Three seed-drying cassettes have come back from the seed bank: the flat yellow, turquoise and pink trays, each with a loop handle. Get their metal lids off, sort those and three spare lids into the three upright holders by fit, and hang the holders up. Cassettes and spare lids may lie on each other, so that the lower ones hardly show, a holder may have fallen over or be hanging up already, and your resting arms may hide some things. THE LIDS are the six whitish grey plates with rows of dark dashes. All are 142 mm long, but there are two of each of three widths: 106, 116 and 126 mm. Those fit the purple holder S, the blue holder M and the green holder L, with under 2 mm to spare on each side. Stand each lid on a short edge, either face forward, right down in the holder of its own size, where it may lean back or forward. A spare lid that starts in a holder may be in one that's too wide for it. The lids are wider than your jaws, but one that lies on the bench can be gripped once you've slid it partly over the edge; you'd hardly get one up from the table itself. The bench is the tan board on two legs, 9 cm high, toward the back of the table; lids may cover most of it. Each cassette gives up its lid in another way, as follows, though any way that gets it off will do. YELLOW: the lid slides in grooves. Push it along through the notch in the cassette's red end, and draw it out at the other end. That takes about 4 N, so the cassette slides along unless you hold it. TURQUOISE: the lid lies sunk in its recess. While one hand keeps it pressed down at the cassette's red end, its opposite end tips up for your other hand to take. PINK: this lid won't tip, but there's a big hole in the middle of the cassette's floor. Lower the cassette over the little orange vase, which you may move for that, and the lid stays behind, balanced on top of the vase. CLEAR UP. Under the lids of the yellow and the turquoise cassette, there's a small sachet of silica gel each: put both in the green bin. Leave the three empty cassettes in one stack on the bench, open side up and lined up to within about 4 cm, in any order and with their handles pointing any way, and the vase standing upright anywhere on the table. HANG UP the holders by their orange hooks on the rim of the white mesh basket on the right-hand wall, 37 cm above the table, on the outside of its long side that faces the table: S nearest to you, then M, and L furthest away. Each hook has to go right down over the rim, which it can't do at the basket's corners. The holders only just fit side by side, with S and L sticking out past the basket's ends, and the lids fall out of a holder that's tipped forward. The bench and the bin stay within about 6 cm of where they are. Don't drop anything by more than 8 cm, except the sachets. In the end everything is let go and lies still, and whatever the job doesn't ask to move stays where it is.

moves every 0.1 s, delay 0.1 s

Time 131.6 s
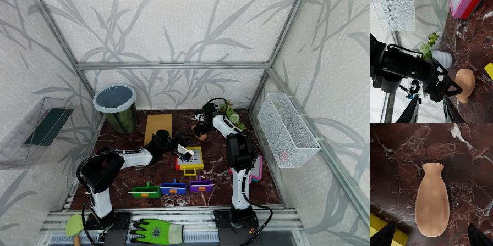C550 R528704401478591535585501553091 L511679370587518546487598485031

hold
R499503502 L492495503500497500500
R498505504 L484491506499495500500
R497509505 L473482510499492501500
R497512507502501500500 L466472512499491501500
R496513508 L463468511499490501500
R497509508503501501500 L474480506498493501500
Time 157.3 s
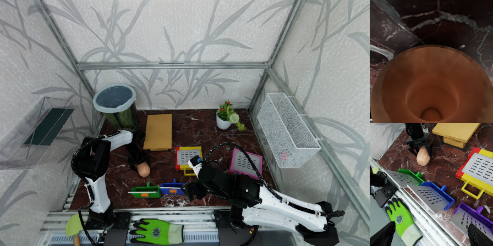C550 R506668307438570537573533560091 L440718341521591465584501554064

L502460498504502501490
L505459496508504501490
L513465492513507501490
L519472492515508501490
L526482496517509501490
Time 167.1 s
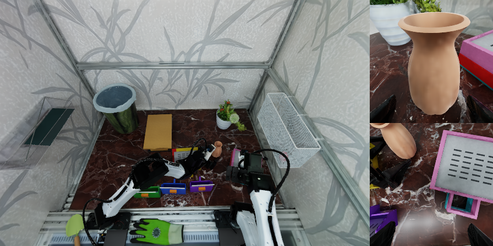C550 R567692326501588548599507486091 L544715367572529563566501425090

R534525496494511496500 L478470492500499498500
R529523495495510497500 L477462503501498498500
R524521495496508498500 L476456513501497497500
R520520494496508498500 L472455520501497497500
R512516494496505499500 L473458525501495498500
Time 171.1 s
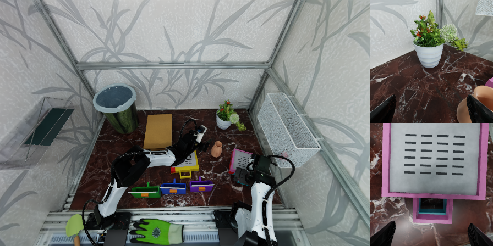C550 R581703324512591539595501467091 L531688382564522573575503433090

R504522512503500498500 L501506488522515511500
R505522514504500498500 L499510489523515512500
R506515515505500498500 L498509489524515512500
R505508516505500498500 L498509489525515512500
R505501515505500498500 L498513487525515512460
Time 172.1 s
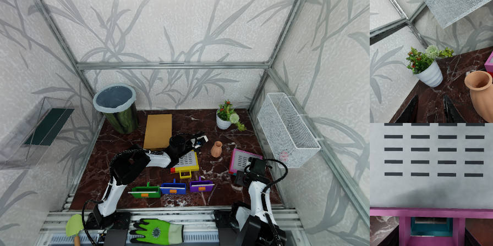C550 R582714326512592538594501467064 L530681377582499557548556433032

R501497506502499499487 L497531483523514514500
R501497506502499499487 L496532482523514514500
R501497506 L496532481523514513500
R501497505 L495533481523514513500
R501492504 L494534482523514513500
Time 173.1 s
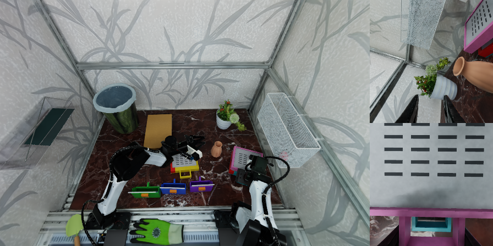C550 R582708328513590541595500468064 L527682369595491529517594472032

R496472476492490499490 L494540483514511511500
R491478467490490501490 L494539485511510510500
R486479462489488503490 L494539486509509510500
R486474459490488503490 L492540488509509510500
R480467463493486503490 L491540490507507509500
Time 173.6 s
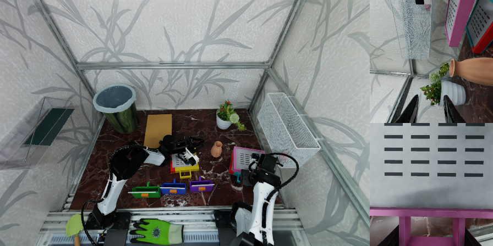C550 R582696320513592536597495478064 L526683365598492517509599494032

R472466467495484505490 L492540491504506509500
R470471471496485506490 L493540492501505508500
R468470483500487507490 L494539493499504508500
R466468494503487508490 L495538494496503507500
R471475500503490507490 L495538494495503507500
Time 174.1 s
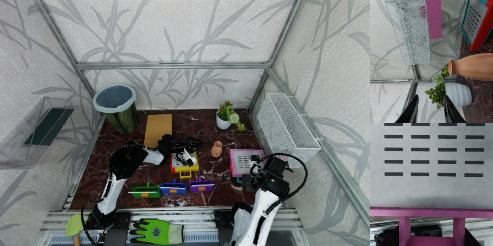C550 R577683312509592537600494493064 L525683364599493512507600505032

R474478512505490507490 L496538495494503507500
R476481521505490506490 L496538495494502507500
R479482522505491506490 L496534496494502506500
R482483531507492505490 L497522497496501504500
R485486538509493503490 L499508499
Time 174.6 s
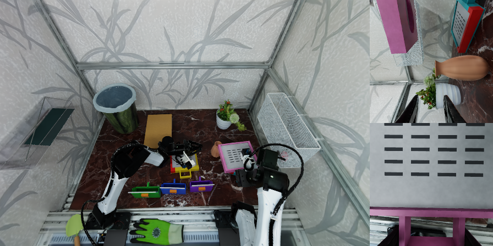C550 R568677317498591541599498511064 L524692363599498511501600501032

R483487545509491503490
R484490549510490502490
R486491550511491501490
R485492551512490501490
R489491537511493501490
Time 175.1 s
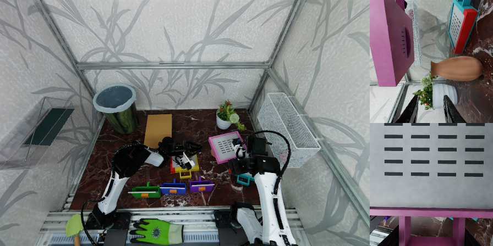C550 R562678332490589544597499525064 L524693362599499510501600500032

R490496536510494500490 L500498500
R490500534509493500490 L500498500
R489505534507493500490
R492512525505495500490
R494513517504497501490
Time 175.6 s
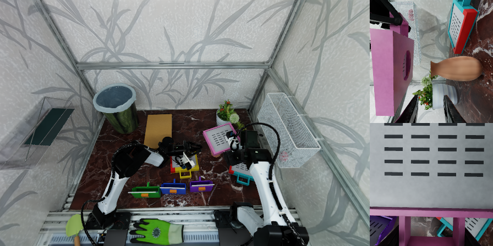C550 R558680345487586549594496533064 L524693362599499510501600500032

R496512511504498501490
R497509509504498501490
R497504507503498501490
R497503505503498501490
R497504504
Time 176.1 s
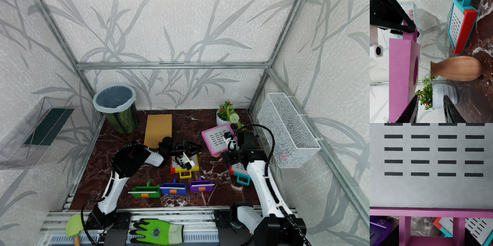C550 R558685348486585550594495534064 L524693362599499510501600500032

R497507502
R497508501
R497506502
R497503502
R497500502
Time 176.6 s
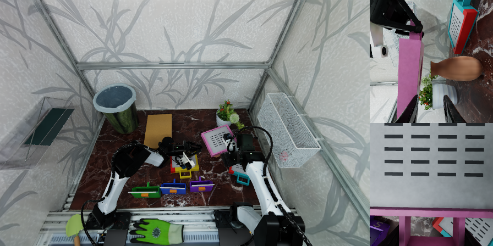C550 R558688348486585550594495534064 L524693362599500510501600500032

R497498502
R497497502
R497497501
R497498501
R497498501
R497498500
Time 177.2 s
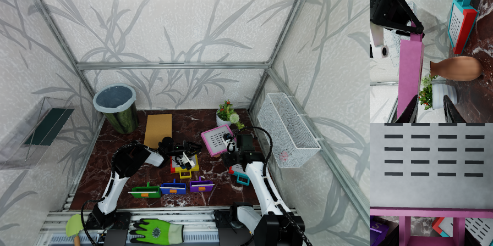C550 R558689348486585551594495535064 L524694362599500510500600500032

R497498500
R498499500
hold
hold
hold
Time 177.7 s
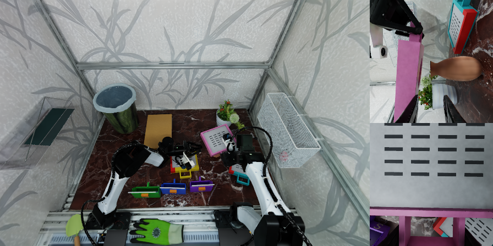C550 R557688349484584552593495536064 L524694362599500510500600500032

hold
R501502499498501500490
R501504498497501500490
R501509498495502500490
R502512497493502500490
R502513497493502500490
R502513496493502500490
R502513496493502499490
R502514495492502499490
R503513495493502499490
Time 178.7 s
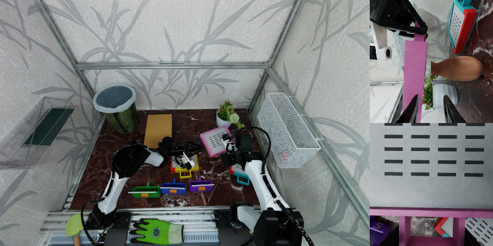C550 R556691349484586548593497536064 L524693362599499510501600500032

R504513495493503499490
R504514494492503499490
R504513494493503499490
R504511495494502499490
R504508495495502499490
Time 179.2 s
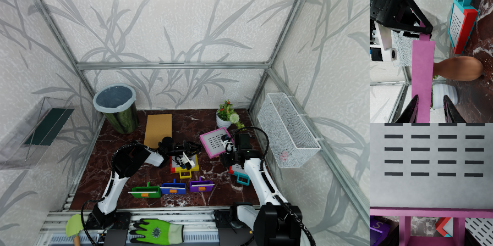C550 R556693348484588545593499536064 L524693362599499510501600500032

R504507495495502499490
R504507495495502499490
R504507495495502499490
R504506495496502499490
R503504496497502499490
R503502497
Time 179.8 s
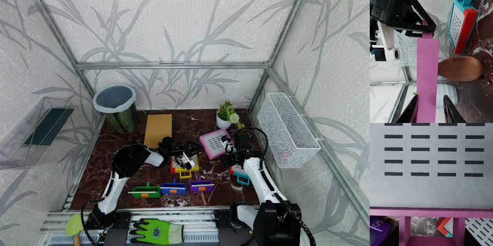C550 R556695348484589543593499536064 L524693362599499510501600500032

R502501498
hold
hold
hold
hold
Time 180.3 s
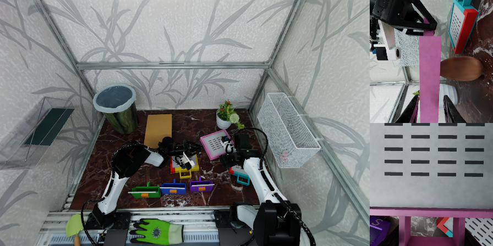C550 R557695347485590541594499535064 L524693362599499510501600500032

hold
hold
hold
R501500501
R502500501
R502500501
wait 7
R499500501500500501490
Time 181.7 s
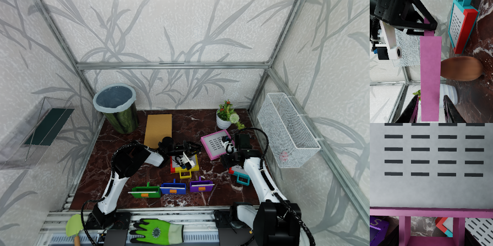C550 R558695347486590541594499534064 L524693362599499510501600500032

R499502501499500501490
R499504500
R499504500498500501490
R498504500
R498505500498500501490
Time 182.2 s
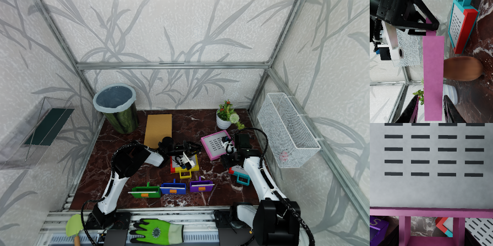C550 R558697347486591540594500534064 L524693362599499510501600500032

R498505500498500501490
R498505500498500501490
R498505499497500501490
R498506499497500501490
R499506499497500501490
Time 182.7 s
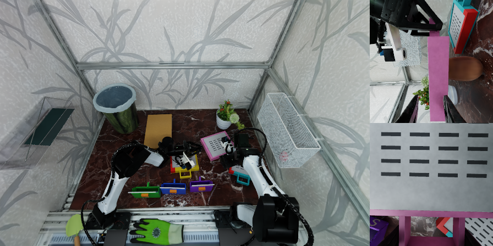C550 R558698347485592537594501534064 L524693362599499510501600500032

R499506500
R499508500496500500490
R499512501495500500490
R499510500496500500490
R499508500497500500490
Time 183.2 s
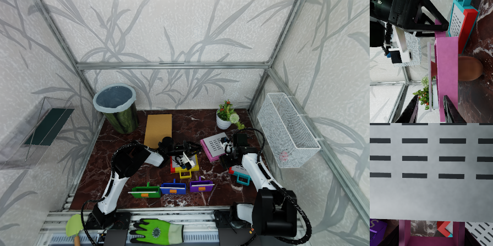C550 R558701347485593534594503534064 L524693362599499510501600500032

R499506500497500500490
R499509499496500500490
R499508498496500500490
R499507498496500500490
R499508498496500500490
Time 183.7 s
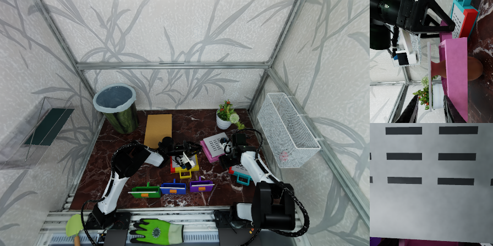C550 R558705348485594530594504534064 L524693362599499510501600500032

R499508498496500500490
R499505498
R499502498
R499501498
R499501497
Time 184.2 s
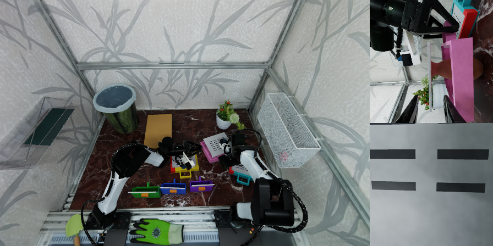C550 R558707348485595528594505534064 L524693362599499510501600500032

R499501497
R499501498
R500501498
R500501498
R500500498
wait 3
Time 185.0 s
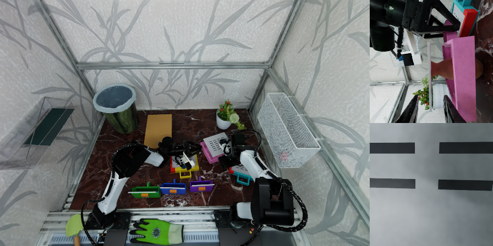C550 R558707347485595527594506534064 L524693362599499510501600500032

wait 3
L507500502498499500500
L513500503497498500500
L523499505498498500500
L532499506
L536503505
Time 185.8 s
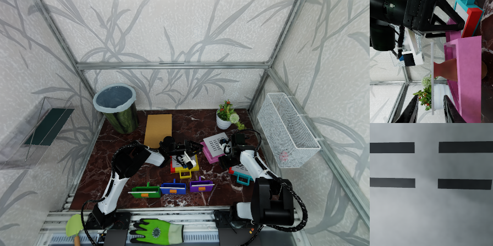C550 R558707347485595527594506534064 L527691363599498511502600500032

L535514506497498502500
L527523505495499503500
L521523505496499503500
L512521504496499503500
L508519504496499503500
